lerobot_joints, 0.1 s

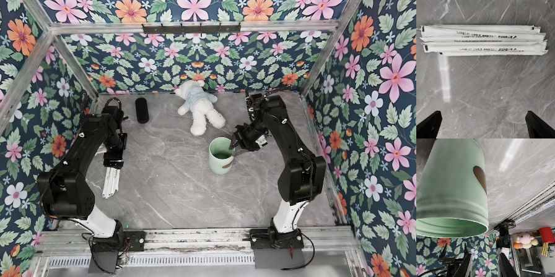R joints 12 106 101 -92 -36 82, 289 -144 200, -23 56 -80, -95 -32 5, 30. L joints -3 97 82 -76 -6 -95, 305 314 133, -2 12 -99, 100 5 -1, 96. Camera -82 -48 941, 50 0 -87, -2 -100 -1
{"right_j1.pos": 11.6, "right_j2.pos": 105.9, "right_j3.pos": 100.6, "right_j4.pos": -91.6, "right_j5.pos": -36.4, "right_j6.pos": 82.2, "right_grip.pos": 31, "left_j1.pos": -2.9, "left_j2.pos": 97.3, "left_j3.pos": 82.4, "left_j4.pos": -75.7, "left_j5.pos": -6.3, "left_j6.pos": -95.3, "left_grip.pos": 100}

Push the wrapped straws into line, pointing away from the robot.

{"right_j1.pos": 11.6, "right_j2.pos": 105.9, "right_j3.pos": 100.6, "right_j4.pos": -91.6, "right_j5.pos": -36.4, "right_j6.pos": 82.2, "right_grip.pos": 31, "left_j1.pos": 4.3, "left_j2.pos": 99.4, "left_j3.pos": 79.0, "left_j4.pos": -69.0, "left_j5.pos": -1.8, "left_j6.pos": -85.5, "left_grip.pos": 100}
